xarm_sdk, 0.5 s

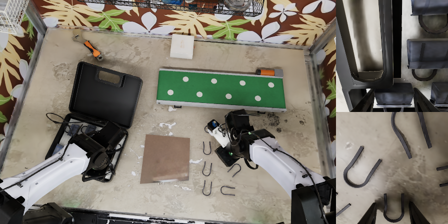R 269 -199 15, 9 9 -99, 68 -74 0, 46. L 191 216 24, 2 10 -99, 97 -24 0, 54. Camera 62 -3 875, 37 2 -93, 8 -100 1
right.set_servo_cartesian([269.5, -199.1, 15.1, -179.8, -7.5, 42.6])
right.set_gripper_position(410)
left.set_servo_cartesian([190.6, 216.2, 24.0, -179.7, -6.0, 76.1])
left.set_gripper_position(479)

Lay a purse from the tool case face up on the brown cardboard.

right.set_servo_cartesian([269.6, -199.0, 15.1, -179.8, -7.5, 42.6])
right.set_gripper_position(407)
left.set_servo_cartesian([190.3, 215.6, 23.9, -179.7, -5.8, 76.1])
left.set_gripper_position(315)
